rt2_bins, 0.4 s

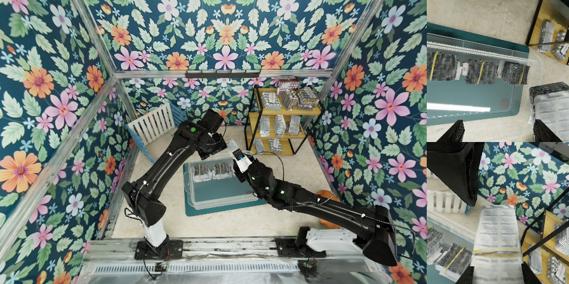R 290 -40 277, 91 31 -28, 40 -83 38, 41. L 326 59 285, 38 -29 -88, 27 -88 40, 69. Camera -120 73 885, 63 -1 -77, -1 -100 0

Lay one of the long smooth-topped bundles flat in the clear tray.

0 116 142 109 121 126 136 178 128 125 124 124 125 154 63
